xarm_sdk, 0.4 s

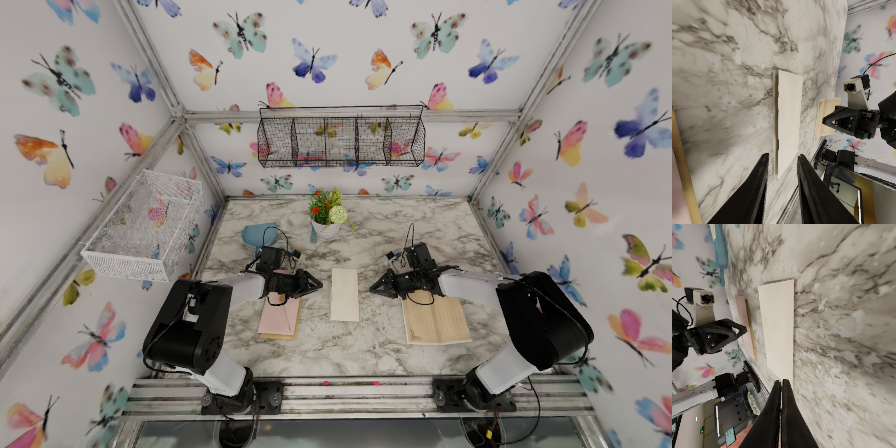R 277 -65 58, 8 80 -60, -6 -60 -80, 0. L 289 124 56, 17 -79 -58, -2 -59 80, 27. Camera -52 60 796, 63 0 -77, -1 -100 0
right.set_servo_cartesian([276.6, -65.1, 58.2, -127.0, 0.1, -5.6])
right.set_gripper_position(0)
left.set_servo_cartesian([289.0, 124.2, 55.9, 126.0, -6.5, 7.2])
left.set_gripper_position(256)

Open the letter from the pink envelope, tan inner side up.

right.set_servo_cartesian([275.5, -56.6, 50.5, -125.6, 0.3, -4.7])
left.set_gripper_position(253)
